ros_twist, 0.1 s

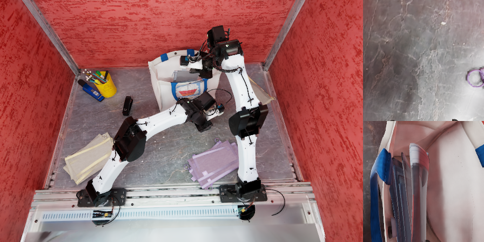R 478 -101 271, 29 58 -76, 93 2 37, 2. L 315 -167 78, 15 -40 -90, -93 -37 1, 46. Camera -115 -40 934, 47 -1 -88, -3 -100 -1

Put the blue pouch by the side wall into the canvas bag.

right_twist: {linear: {x: 0.007, y: 0.012, z: -0.051}, angular: {x: -0.01, y: 0.07, z: 0.02}}
right_gripper: {position: 0.000}
left_twist: {linear: {x: 0.000, y: 0.000, z: 0.000}, angular: {x: 0.00, y: 0.00, z: 0.00}}
left_gripper: {position: 0.046}
